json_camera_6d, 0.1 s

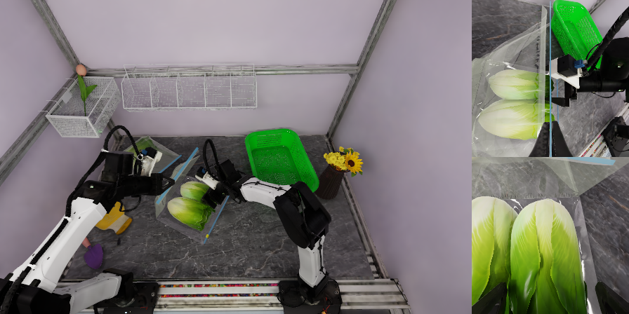R -108 142 928, -61 23 76, 45 -69 57, 91. L -221 86 766, 61 1 79, 79 -6 -61, 3. Camera 894, -1 -63 -77
{"right": {"position": [-0.108, 0.142, 0.928], "rotation": [-0.653, -0.686, -0.321, 0.446, -0.692, 0.568], "gripper": 0.091}, "left": {"position": [-0.221, 0.086, 0.766], "rotation": [-0.037, -0.998, 0.046, 0.791, -0.058, -0.609], "gripper": 0.003}}

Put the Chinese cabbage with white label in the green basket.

{"right": {"position": [-0.136, 0.147, 0.951], "rotation": [-0.660, -0.671, -0.338, 0.414, -0.700, 0.582], "gripper": 0.091}, "left": {"position": [-0.221, 0.086, 0.766], "rotation": [-0.036, -0.998, 0.047, 0.790, -0.057, -0.610], "gripper": 0.000}}
